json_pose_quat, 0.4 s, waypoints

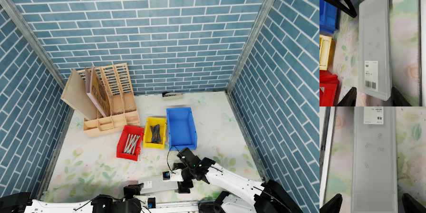R 131 -107 39, -3 51 -86, 100 6 0, 84. L 92 53 62, 51 -48 -71, -82 -3 -57, 46. Camera -61 -36 888, 62 -2 -79, -6 -100 -2
{"right": {"position": [0.131, -0.107, 0.039], "rotation": [0.192, -0.661, -0.703, -0.180], "gripper": 0.084}, "left": {"position": [0.092, 0.053, 0.062], "rotation": [0.034, -0.611, 0.695, -0.377], "gripper": 0.046}}

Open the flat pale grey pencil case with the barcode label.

{"right": {"position": [0.134, -0.105, 0.033], "rotation": [0.185, -0.665, -0.699, -0.187]}, "left": {"position": [0.090, 0.045, 0.060], "rotation": [0.037, -0.615, 0.685, -0.389]}}
